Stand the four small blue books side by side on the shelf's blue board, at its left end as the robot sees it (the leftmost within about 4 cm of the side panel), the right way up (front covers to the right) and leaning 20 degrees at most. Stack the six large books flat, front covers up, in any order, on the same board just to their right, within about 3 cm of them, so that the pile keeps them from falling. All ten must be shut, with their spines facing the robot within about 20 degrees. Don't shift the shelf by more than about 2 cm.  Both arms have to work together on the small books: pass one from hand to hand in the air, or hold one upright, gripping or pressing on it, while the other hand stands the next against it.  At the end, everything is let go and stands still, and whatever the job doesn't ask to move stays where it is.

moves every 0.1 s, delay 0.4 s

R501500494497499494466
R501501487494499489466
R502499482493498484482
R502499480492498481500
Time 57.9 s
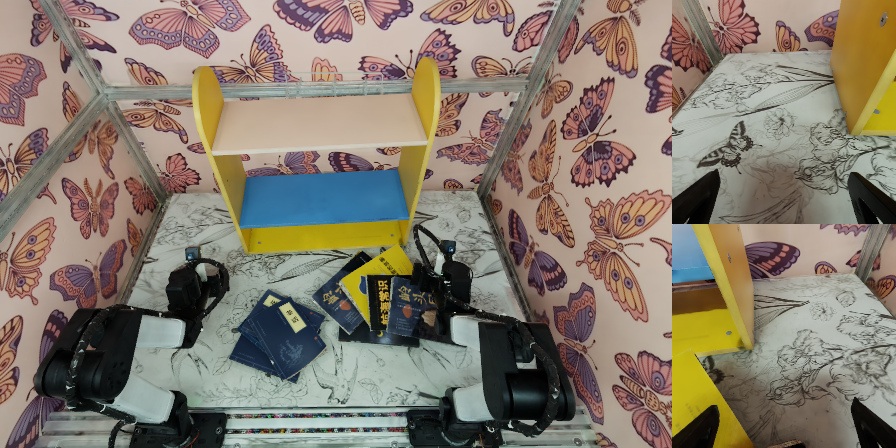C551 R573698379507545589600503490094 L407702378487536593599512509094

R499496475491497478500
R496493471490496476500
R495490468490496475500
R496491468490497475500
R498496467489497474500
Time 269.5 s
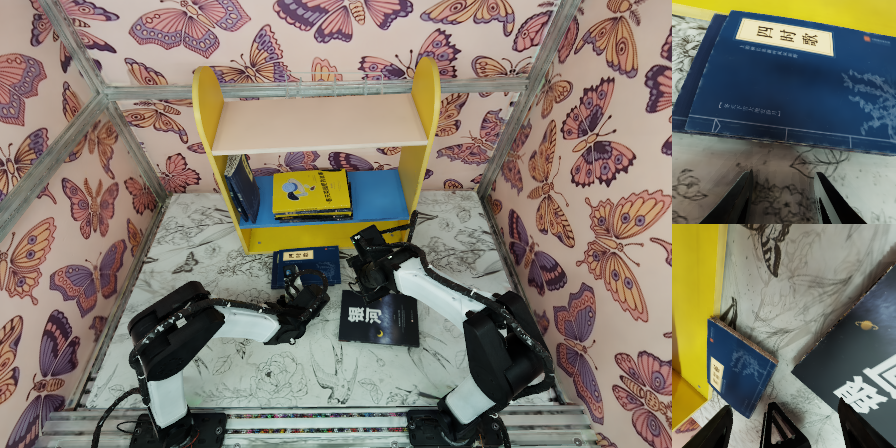C551 R517703363476590537541544420075 L473719365501563578598485511046

R465518514496499497500 L508467503509489472500
R469520512496499498500 L508466504510489471500
R480517510497500498500 L509464506510488470500
R489513509 L509462506511488469500
R494510506 L509461506511488468500
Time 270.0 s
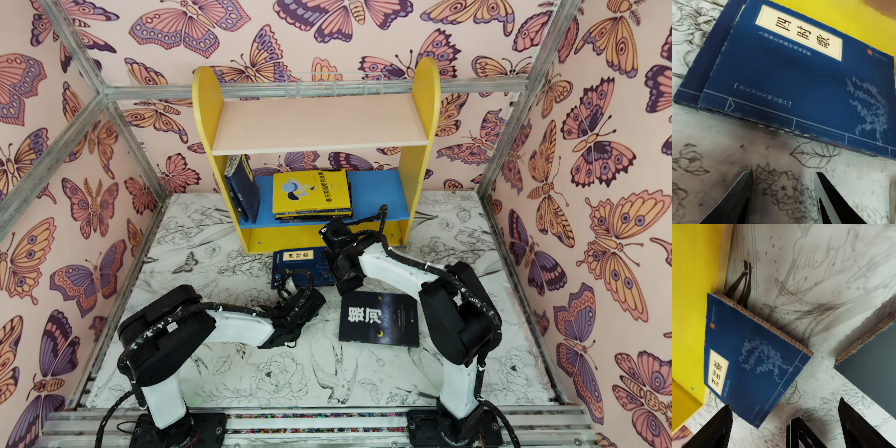C551 R501709370477592533545540420075 L473718362505563578592466522046

R496509504 L508461506511488468500
R497510504 L509461506511488468500
R496511504 L509460507511488468500
R497514504 L509460506511487468500
R498516503 L508460505511487468500
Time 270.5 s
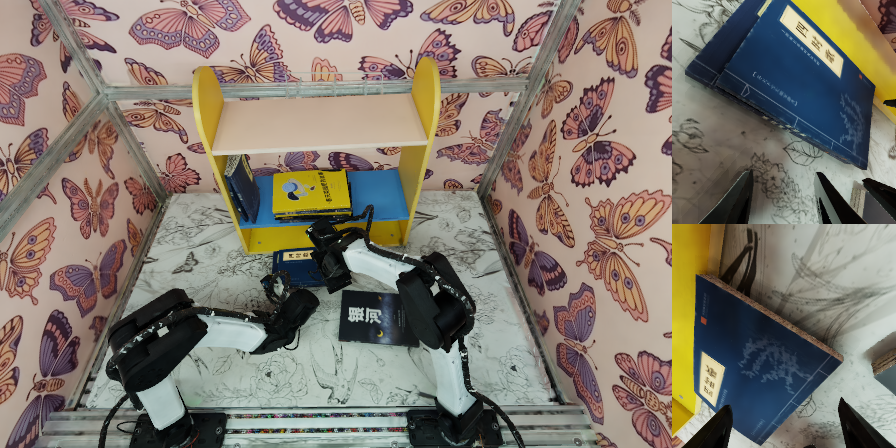C551 R497713373478593530546537419075 L474716361511559580575442533046

R498514502 L508460505512487468500
R500513500 L506460506512487468500
R500512500 L505460506512486467500
R500511500 L504459507513486467500
R500511500 L505459507514486467500
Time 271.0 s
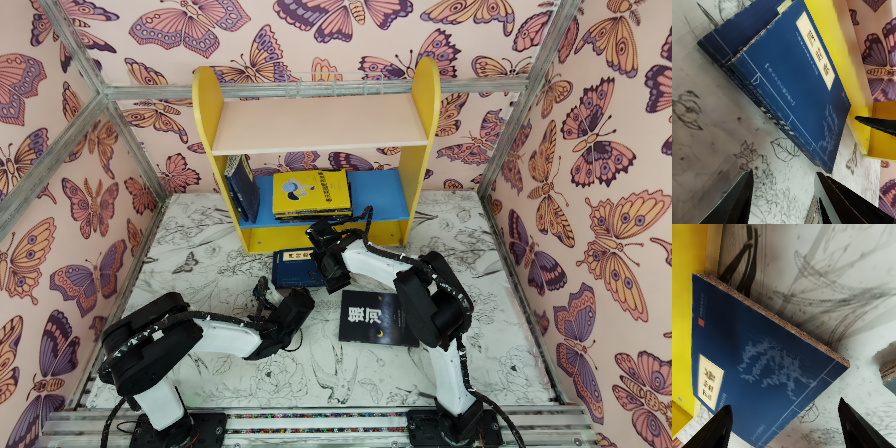C551 R496715374477592531546538420075 L475714360516554583550423540046

R500511500 L505459507514486467500
R500509499 L504468506512489474500
R500505500 L502478505510491482500
L499486504509493489500
L499487504508494492500
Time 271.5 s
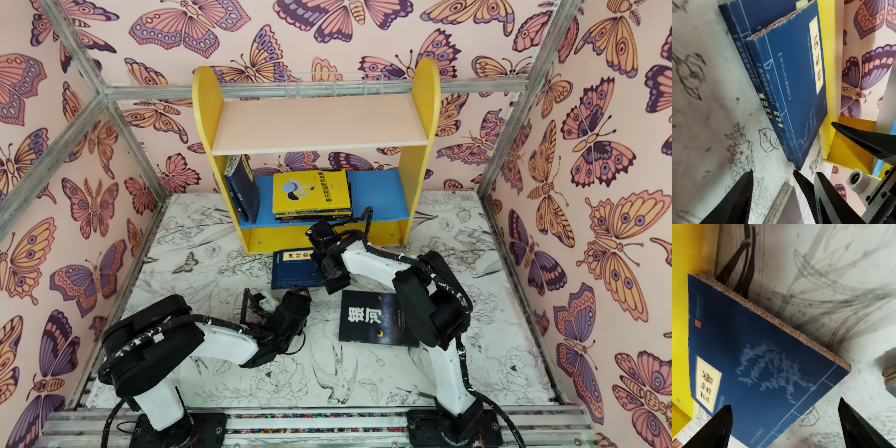C551 R496717374478593531546538419075 L477711360520544587519411541046

L499485504508495493500
L500484504508496493500
L500485503508496494500
L499487503508496494500
L500484503508496494500
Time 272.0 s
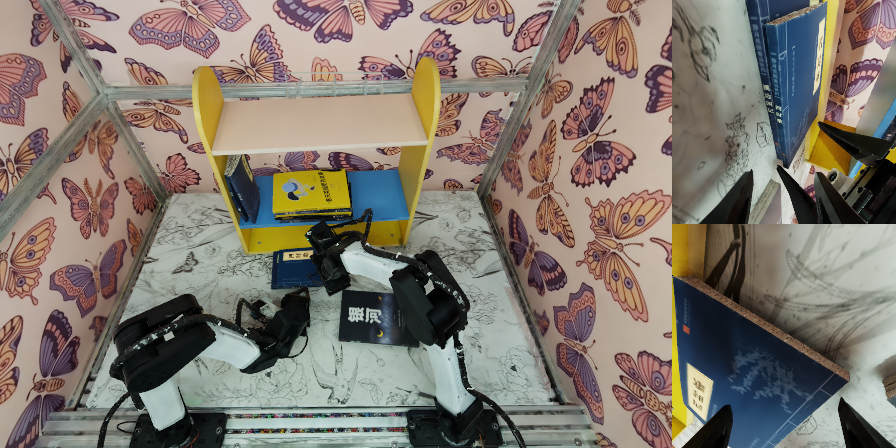C551 R497718374479593530545537419075 L478713360520541589508409541046

L499480504508496494500
L500477505508496494500
L499477505508496495500
L499478505508496495500
L499478505508496495500
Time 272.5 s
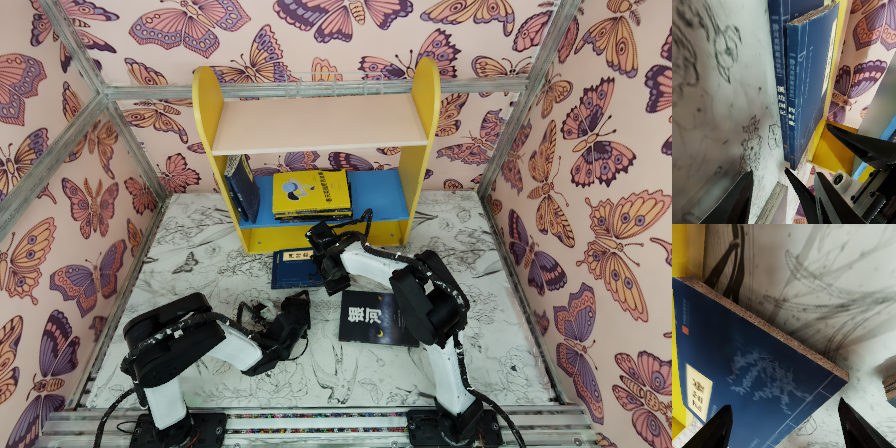C551 R497718374479593530545537419075 L478716359520541589507409541046

L500479504507497496500
L500483503506498497500
L500486502504499497500
L501490502503499498500
L501495501
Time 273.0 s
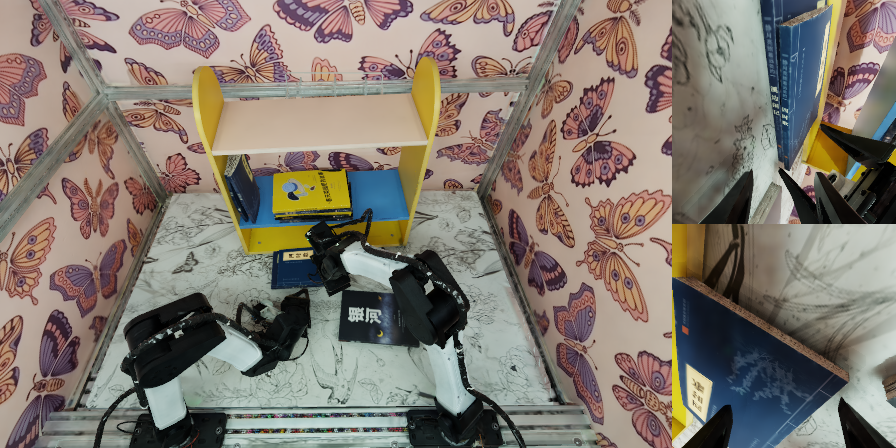C551 R497718374479593530545537419075 L478714360519538591504408538046

hold
hold
hold
R500500504
R499500509499499500500
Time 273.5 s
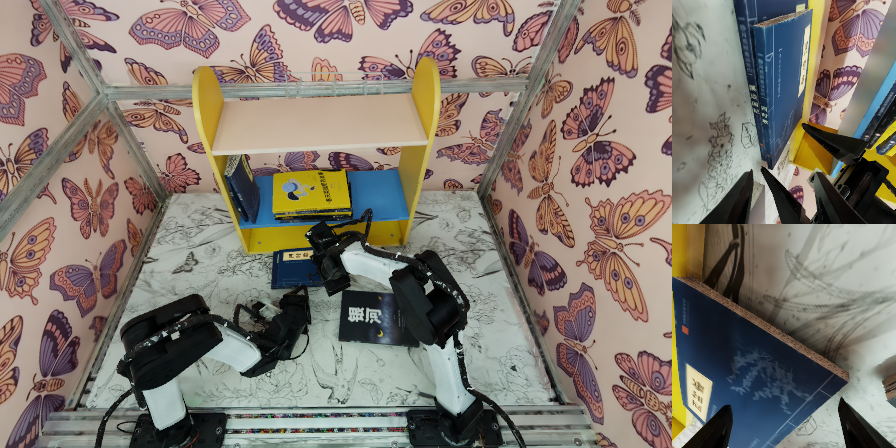C551 R497718374479593530545537419075 L478710360518534592501406534046

R499499513
R500497516
R502495513 L503500499499502501500
R503494514500500500500 L505500499499504501500
R503492515 L504501505499504501500
R504489516 L504503510499503500500
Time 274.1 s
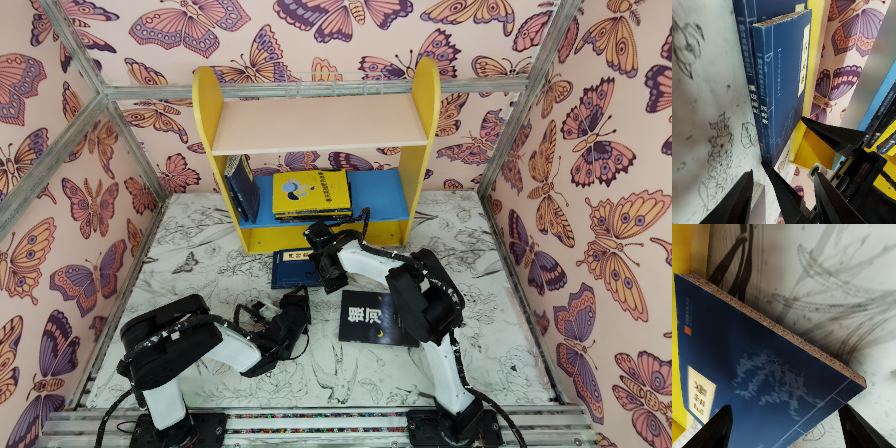C551 R495719376479593530546536419075 L478710360518534592501406534046

R504485516503501502500 L502503516
R504481516503501502500 L501504520
R504478516504501502500 L498507520499500500500
R504477516504501502500 L498509517499500500500
R504477517505501502500 L498509515499499500500
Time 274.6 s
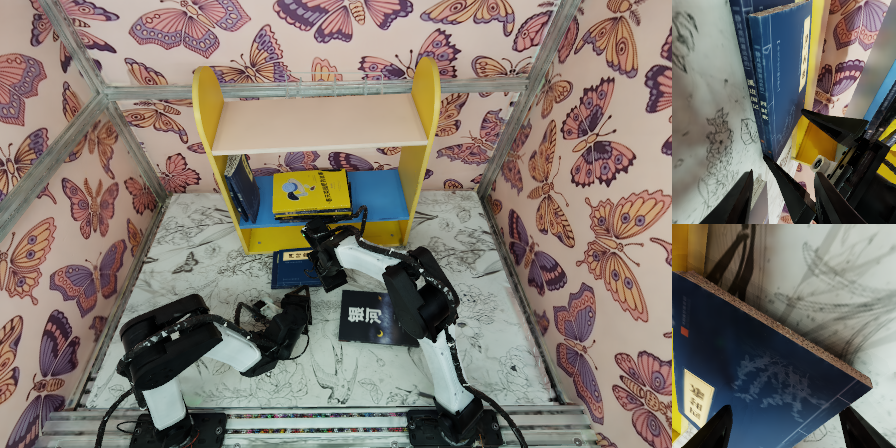C551 R495718376480595526547532418075 L479710361521534592502406534046

R503479516505501503500 L499507511
R503479517505501503500 L500506508
R503478518506501503500 L501505506
R502475519506501503500 L501505505
R502477518506501504500 L500505505
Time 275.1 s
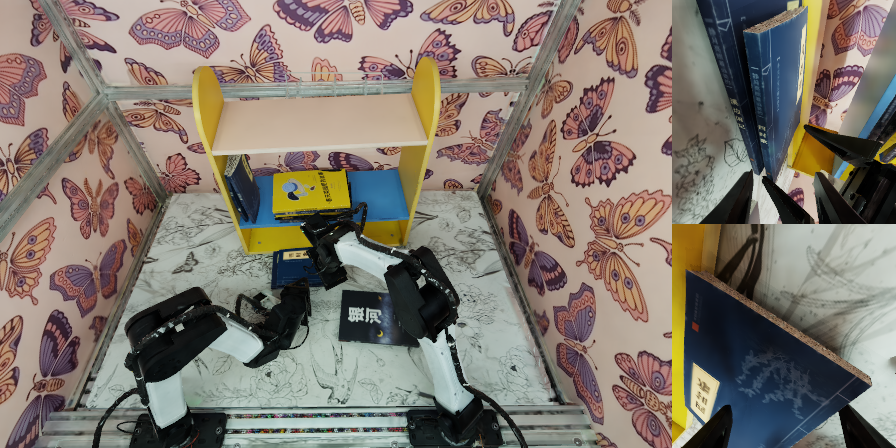C551 R495715376481595525548531418075 L478711367519534592502406534046

R502479518506501504500 L500506505
R502482518507501504500 L500505504
R502482517507501504500 L501503502
R503483515506501504500
R503483515506501504500
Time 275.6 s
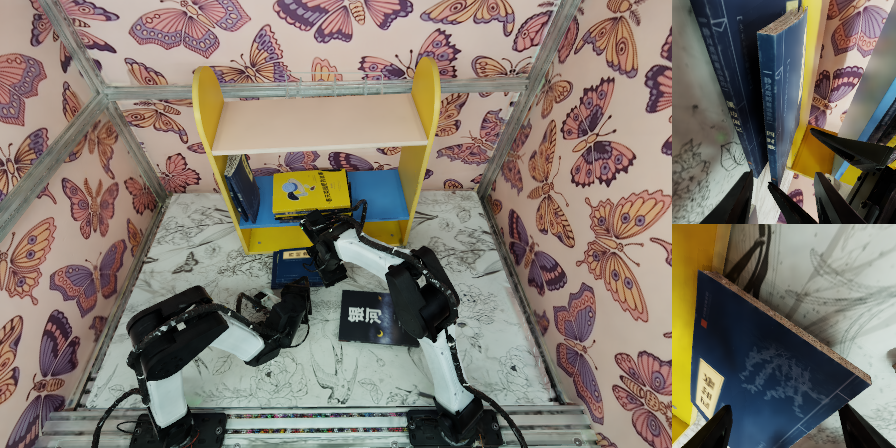C551 R495714376481595524548530418075 L478711368519534592502406534046

R502483515507501503500
R502483515507501503500
R502483515507501503500
R502483515507501503500
R502483515507501503500
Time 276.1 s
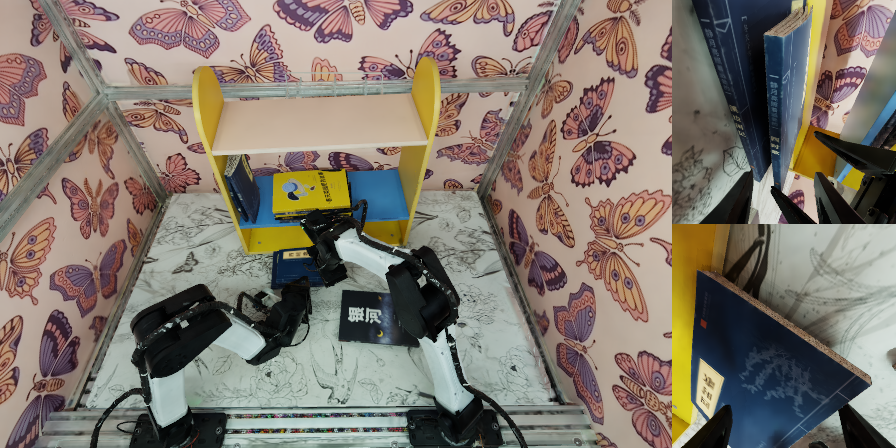C551 R495714376481595524547530417075 L478712368520534592501406535046

R502484515507501503500
R502484515507501503500
R502486514507501502500
R502490513506502501500
R501496512505502500500
R501499511504502500500
R501500511504502500500
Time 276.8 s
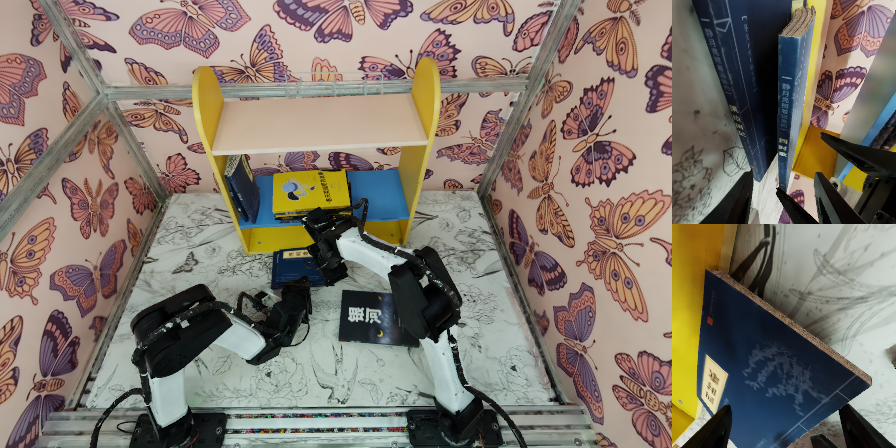C551 R495711377478594525547532418076 L478712368520534592501406535046

R501500511504502500500
R501500511504502500500
R501500511504502500500
R501500511504502500500
R501500511504502500500
R501500511504502500500
R501500511504502500500
R501500511504501500500
R501500511504502500500 L500499504500501501500
R501500511504502500500 L501497508500502501500
R501500511504502500500 L501494511
R501500511504502500500 L501494512
R501500511504502500500 L501496511499503501500
R501500511504502500500 L501497511
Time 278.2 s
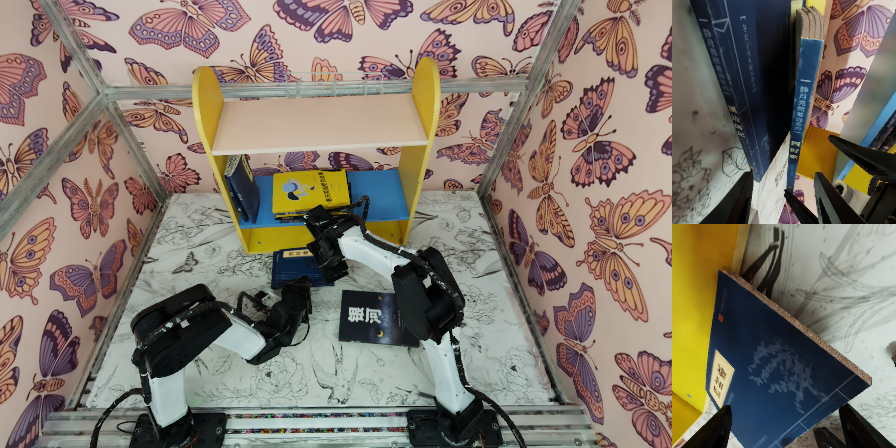C551 R495710377478594526547533418076 L478711369520534592501406534046

R501500511504502500500 L501500511
R501499512505503500500 L501503510
R501500505504502500500 L500506510499501501500
R501500498504501500500 L499507510
R506497491503500499500 L500506506
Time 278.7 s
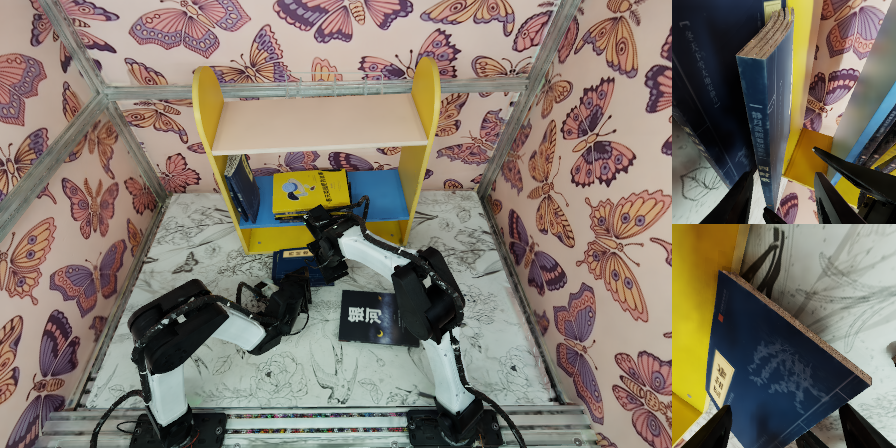C551 R495710377478594526547533418076 L478708375520532593500406533046

R511494484502498498500 L501504503
R521489481501497498500 L502504500500501500488
R530487477498495497500 L503504499500501499488
R538498472494495496500 L503504498500501499483
R540511465490494496500 L503502498501501499488
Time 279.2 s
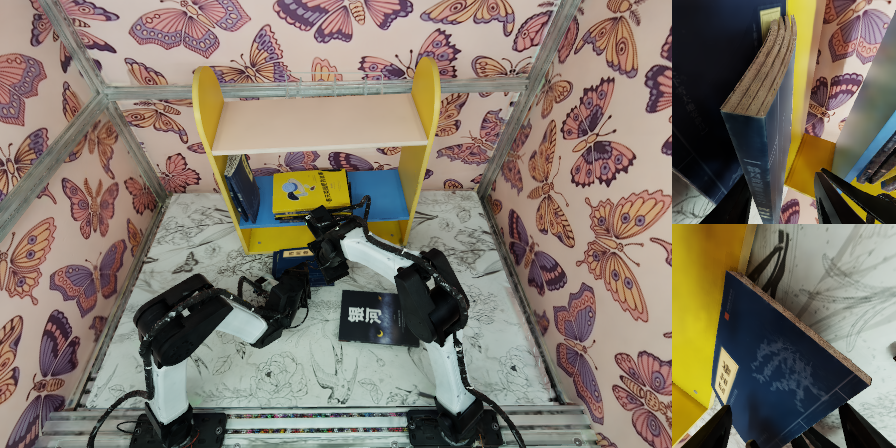C551 R496707378476592531546539420076 L477711378519534592501406534046

R536524458486492495500 L503501498501501499494
R534529457483495496500 L503499499501501498488
R531527458483497498500 L502498499501501498489
R527525459483498500500 L503497499502501498494
R518524460483498501500 L503497498
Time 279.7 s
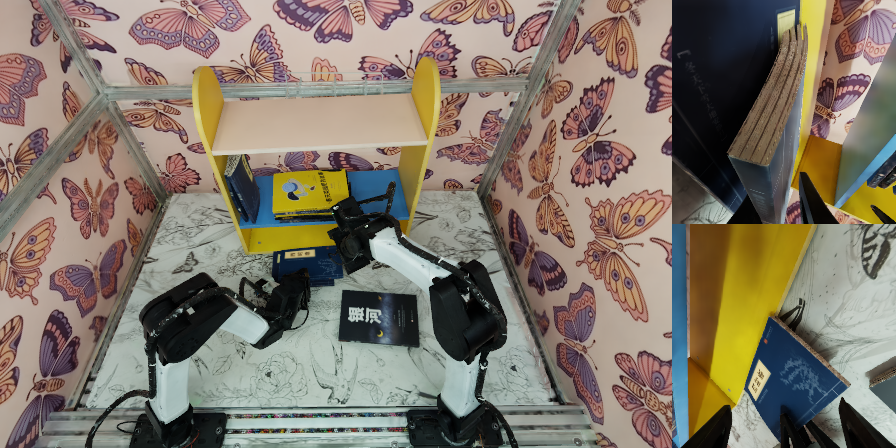C551 R513697380477587543545549425076 L476714378519535592502407535023

R503524462484496502500 L503499498494502499495
R491526462483494502500 L503501498486503499495
R487527462483493502500 L503496500482503499493
R486526463482494502500 L501496500479503499495
R487526463482494502500 L497501499481502500500
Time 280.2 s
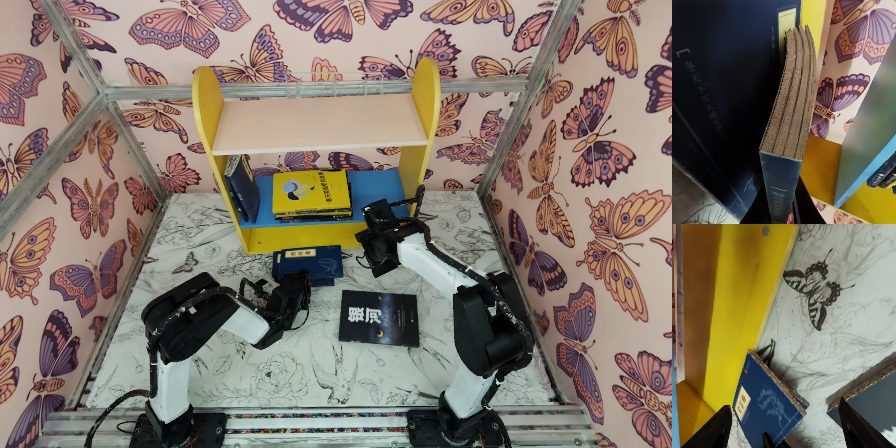C551 R528697379482588545542548423076 L477714378519535592502406535013

R487526462482494501500 L496503498485501500500
R490525464483495501500 L496503498489501500500
R492522468485496500500 L496502499491501500500
R497516477488498500500 L496501500493500500500
R501511485491500499500 L495499501493500500500
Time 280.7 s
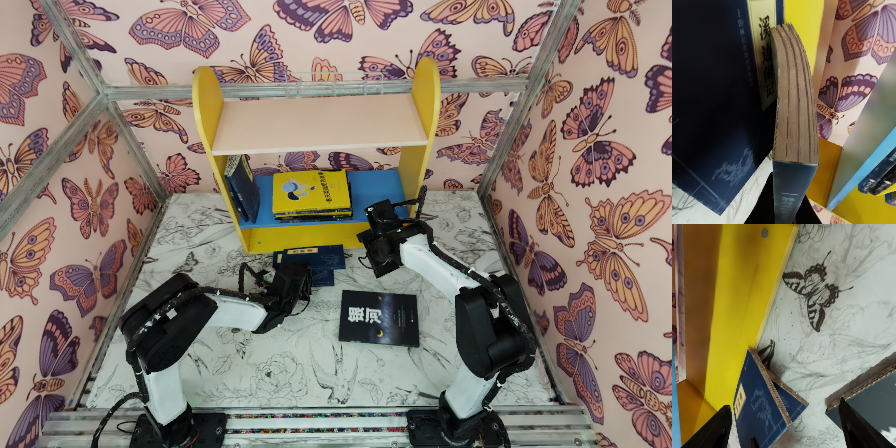C551 R527698377480588543543547423076 L478707381520545587501411546010

R503509490494500498500 L495497502494500500500
R503507495496500498500 L495497502495500500500
R502505498 L495498502496500500491
R501502500 L495499501497499500491
L495499501497499500491
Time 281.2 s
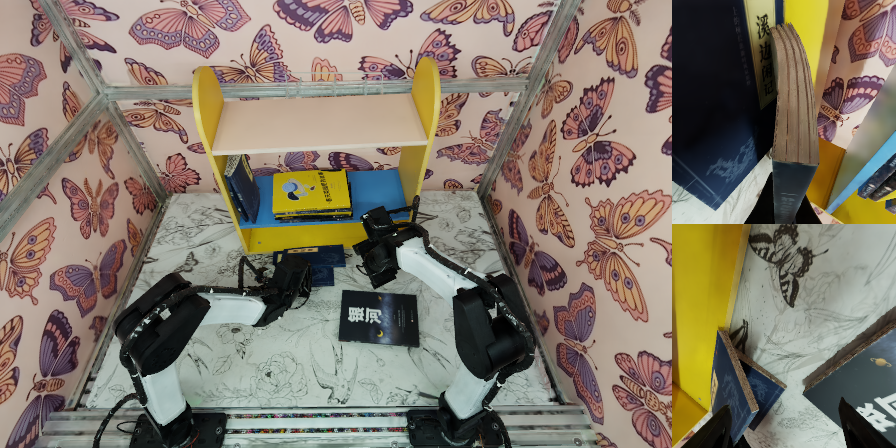C551 R525702370477592532545539419076 L478706382521549585501413550010

R500498502 L495499501
R500498503 L495499501
R500498503 L495499501
R499498503 L495499501
R500498503 L495499501
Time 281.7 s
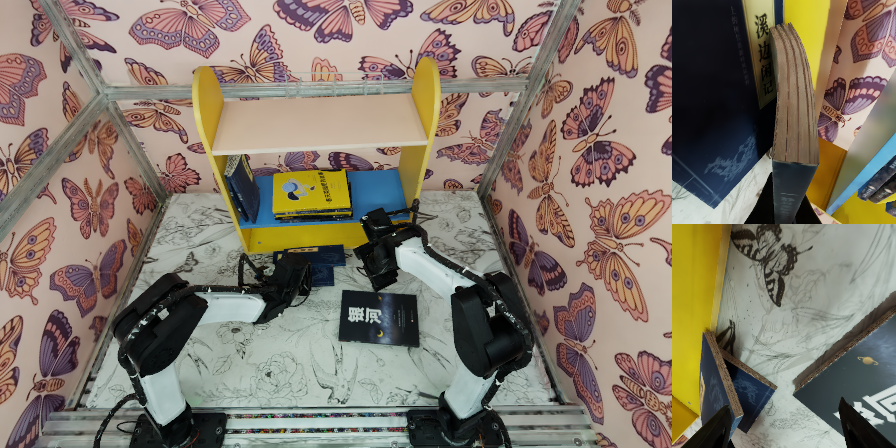C551 R525703369478593529545536418076 L478706382521550584501414551010

R500498502 L495499501
R499498503 L495499501
R500498503 L495499501
R500498502 L495499500
R500498502 L495499500
R500498502 L495499500
R500498502 L495500500
R499498502 L495500500
R500498502 L495500500
R499498502 L496501500
R499498502 L497501500
L497501500
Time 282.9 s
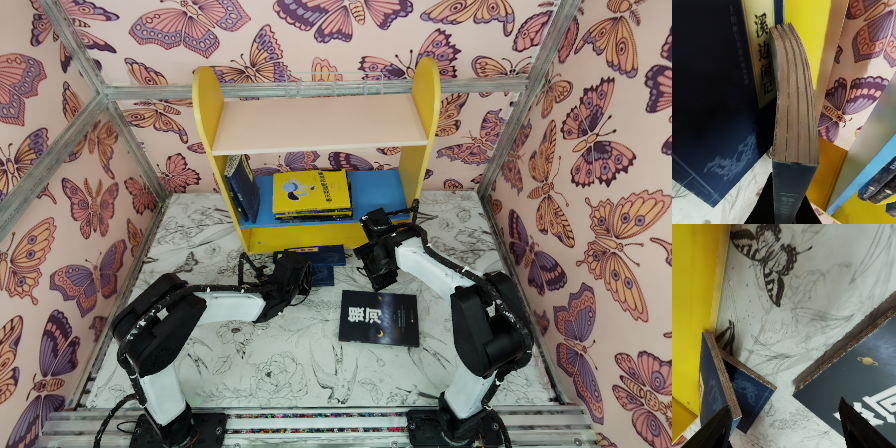C551 R526704369479593529545536418076 L478705382521551583501415552010

L497501500
L497501500
L497501500
L497501500
L498501500
